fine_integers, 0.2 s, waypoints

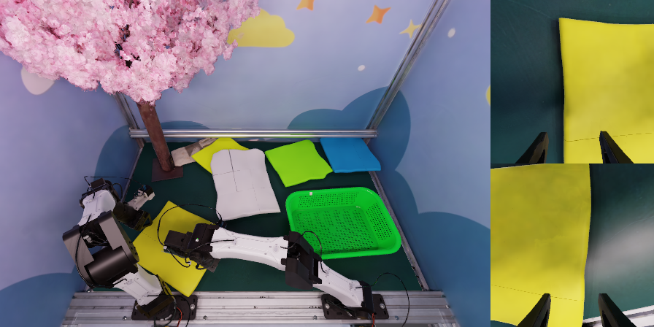R 138 178 67, 21 6 -98, -45 -88 -16, 50. L 271 427 71, 22 -24 -95, -47 -88 11, 52. Camera -120 54 879, 64 -1 -77, 0 -100 1
13766,17842,6734,-29254,7252,-2858,5039,27052,42730,7134,28490,-6848,4114,5230

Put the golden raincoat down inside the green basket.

13598,17712,3695,-29533,7284,-2816,5154,27041,42907,3990,28483,-6867,4015,5238
